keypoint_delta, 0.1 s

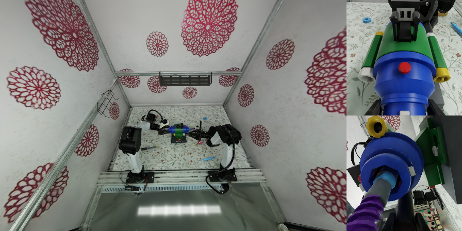R 147 774 443, -100 0 5, -2 94 -34, 21. L -42 768 486, 91 42 5, 6 0 -100, 51. Camera 878, 0 76 65, 100 0 0

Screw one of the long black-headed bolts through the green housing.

R499500502500504502500495505 L500500500498500541502500459
